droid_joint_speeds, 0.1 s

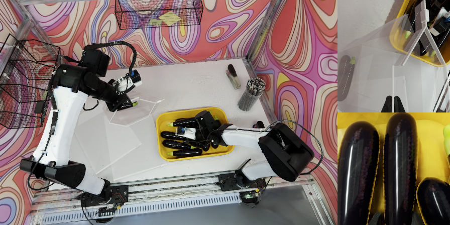R joints 34 81 28 -2 -21 -40, 220 -83 22, 24 60 -77, 97 -22 13, 35. L joints -21 90 112 -90 20 42, 275 142 305, 20 -44 -88, -91 -41 0, 1. Camera -114 14 865, 50 -3 -86, -10 -99 -3

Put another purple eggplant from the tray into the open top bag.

[0.00, 0.02, 0.01, 0.00, -0.01, 0.01, 0.62, 0.00, -0.01, -0.02, 0.01, 0.00, 0.00, 1.00]
